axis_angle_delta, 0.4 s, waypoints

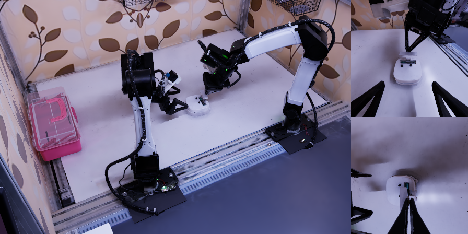R 257 -74 87, 39 17 -90, -14 -96 -25, 1. L 276 39 78, -16 -92 -36, -99 16 2, 92. Camera -621 516 950, 64 -33 -69, -45 -89 0

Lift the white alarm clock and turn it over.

right gripper: 0.0
left position: 0.0 -2.6 -3.0; rotation: 0.93 -0.36 0.05 1.0; gripper: 9.3
